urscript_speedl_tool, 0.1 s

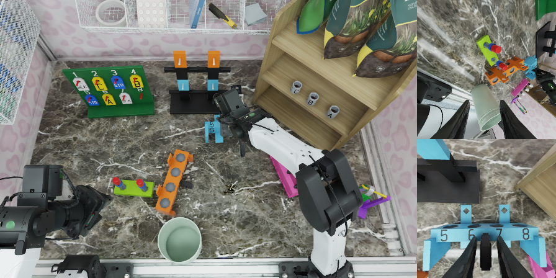R 89 832 421, 0 87 49, 100 -1 3, 33. L -251 711 131, 32 91 28, 52 -41 75, 46. Camera 896, 0 91 40, 100 -1 0

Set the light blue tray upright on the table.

speedl(in_tool([-0.004, 0.001, 0.001, 0.02, 0.00, 0.01]), a=5) # right
rq_move(176) # right
speedl(in_tool([0.000, 0.000, 0.000, 0.00, 0.00, 0.00]), a=5) # left
rq_move(129) # left
